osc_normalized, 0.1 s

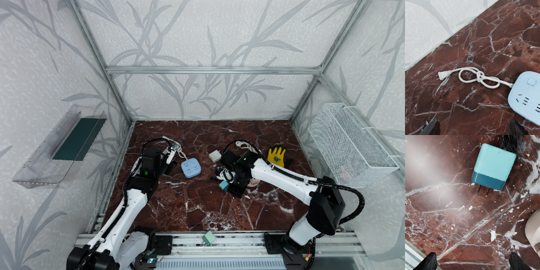R 207 -90 104, -1 -2 -100, 85 -53 0, 65. L 339 228 192, 83 -19 -52, -43 -82 -38, 60. Camera -80 77 864, 63 -1 -78, -1 -100 1

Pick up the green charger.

[-0.073, 0.052, -0.013, -0.007, -0.001, 0.112, -0.42, 0.000, 0.000, 0.000, 0.000, 0.000, 0.000, -0.32]
